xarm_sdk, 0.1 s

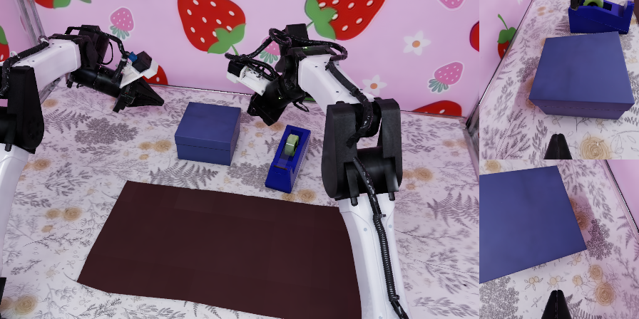R 544 -37 116, 33 56 -76, 93 -32 16, 0. L 551 184 109, 20 -84 -50, -97 -11 -21, 0. Camera -218 -131 714, 71 11 -70, 16 -99 1
right.set_servo_cartesian([544.3, -37.2, 115.9, 167.9, -39.1, 78.8])
right.set_gripper_position(0)
left.set_servo_cartesian([551.0, 183.6, 109.0, -157.5, -57.3, -102.8])
left.set_gripper_position(0)

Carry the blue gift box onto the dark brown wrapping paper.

right.set_servo_cartesian([542.2, -33.7, 89.3, 168.5, -37.9, 79.0])
left.set_servo_cartesian([546.5, 169.5, 82.6, -158.1, -57.1, -102.1])
